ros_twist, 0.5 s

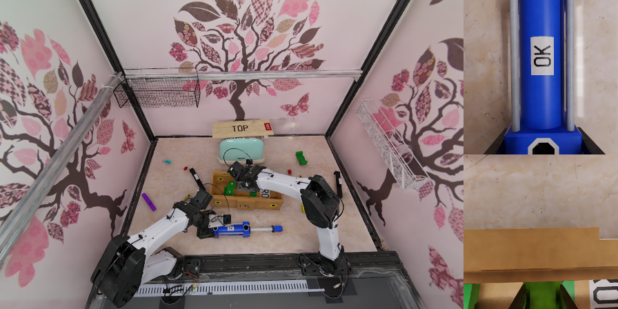R 347 -17 71, 47 -8 -88, -10 -99 4, 27. L 144 148 45, 0 -42 -91, -100 0 0, 54. Camera -128 71 888, 64 -1 -77, -2 -100 -1

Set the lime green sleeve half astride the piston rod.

right_twist: {linear: {x: 0.000, y: 0.000, z: 0.058}, angular: {x: 0.00, y: 0.01, z: 0.00}}
right_gripper: {position: 0.016}
left_twist: {linear: {x: 0.000, y: 0.000, z: 0.000}, angular: {x: 0.00, y: 0.00, z: 0.00}}
left_gripper: {position: 0.043}
